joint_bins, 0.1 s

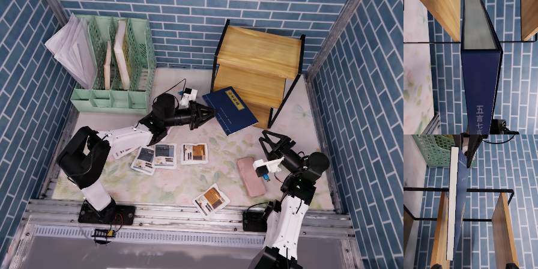R joints -27 33 16 17 -72 -90, 231 -243 248, 71 70 0, -1 1 100, 45. L joints -37 98 57 35 36 -85, 328 -72 234, 27 -96 -9, 0 -9 100, 9. Camera -164 -33 959, 48 0 -87, 4 -100 3

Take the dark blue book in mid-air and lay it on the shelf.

128 128 128 128 128 128 129 127 131 130 131 128 126 0
